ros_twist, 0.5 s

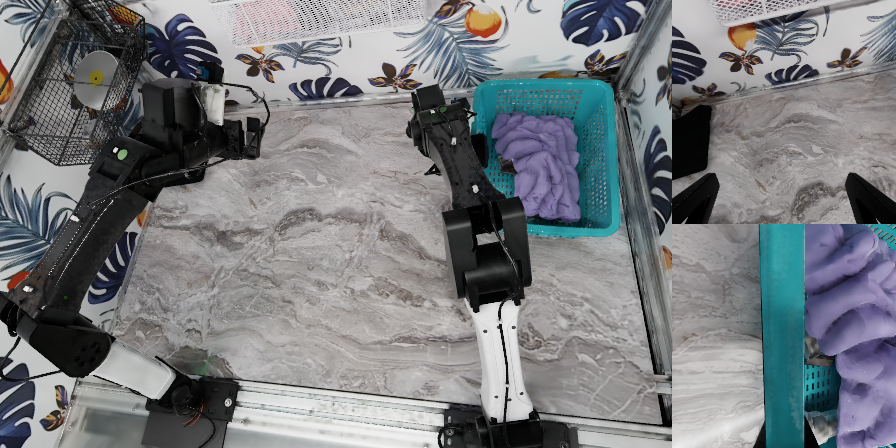R 505 -267 75, 29 -44 -85, -11 -90 42, 11. L 459 162 305, 77 -3 -63, -14 -98 -12, 92. Camera 12 -210 843, 41 26 -88, 11 -97 -24

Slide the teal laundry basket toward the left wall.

right_twist: {linear: {x: -0.058, y: 0.036, z: 0.033}, angular: {x: 0.01, y: -0.01, z: 0.21}}
right_gripper: {position: 0.000}
left_twist: {linear: {x: 0.000, y: 0.000, z: 0.000}, angular: {x: 0.00, y: 0.00, z: 0.00}}
left_gripper: {position: 0.092}
